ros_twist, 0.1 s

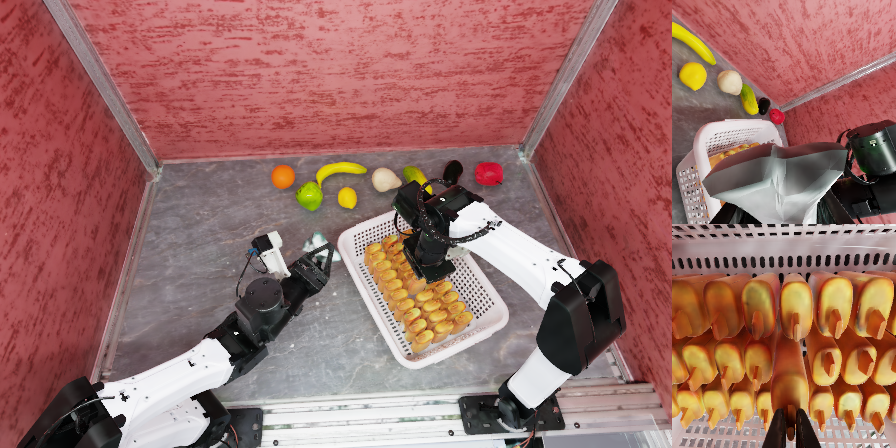R 265 -144 130, 2 2 -100, -93 -37 -2, 5. L 276 63 223, 82 -57 -9, -21 -44 88, 41. Camera -107 44 890, 56 -1 -83, -5 -100 -2

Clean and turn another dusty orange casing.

right_twist: {linear: {x: 0.000, y: -0.003, z: -0.033}, angular: {x: -0.03, y: 0.03, z: -0.02}}
right_gripper: {position: 0.000}
left_twist: {linear: {x: 0.000, y: 0.000, z: 0.000}, angular: {x: 0.00, y: 0.00, z: 0.00}}
left_gripper: {position: 0.030}
